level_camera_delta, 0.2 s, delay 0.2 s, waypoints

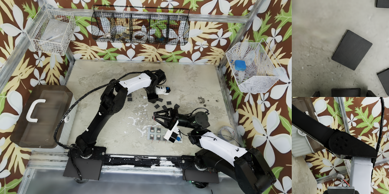R 54 653 301, -98 -16 9, 18 -95 25, 22. L 62 911 545, 13 99 3, 15 1 -99, 46. Camera 926, 1 85 52, 100 -2 0

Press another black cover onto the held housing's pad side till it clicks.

R499500499501500500487 L498504498499499500499
